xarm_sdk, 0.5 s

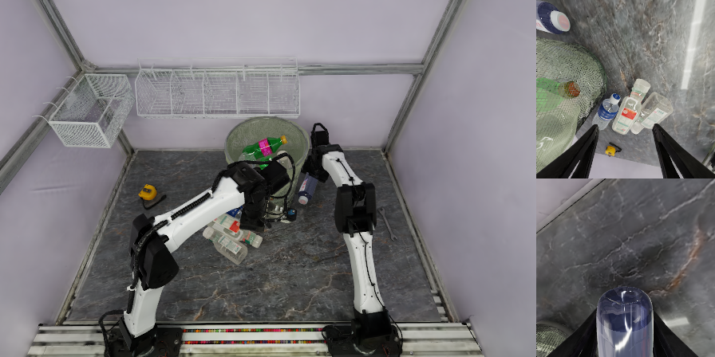R 590 -228 22, 39 5 -92, -39 -90 -22, 57. L 301 -6 169, 23 0 -97, -96 18 -23, 65. Camera -121 -40 885, 62 0 -78, -1 -100 0
right.set_servo_cartesian([589.9, -228.0, 22.3, -166.7, -19.4, -28.0])
right.set_gripper_position(520)
left.set_servo_cartesian([301.3, -6.1, 168.9, -166.8, 2.2, -99.9])
left.set_gripper_position(599)

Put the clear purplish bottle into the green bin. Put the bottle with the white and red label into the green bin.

right.set_servo_cartesian([584.6, -234.9, 54.4, -166.1, -20.9, -25.4])
right.set_gripper_position(372)
left.set_servo_cartesian([288.2, -8.9, 101.3, -178.4, 11.3, -115.8])
left.set_gripper_position(598)
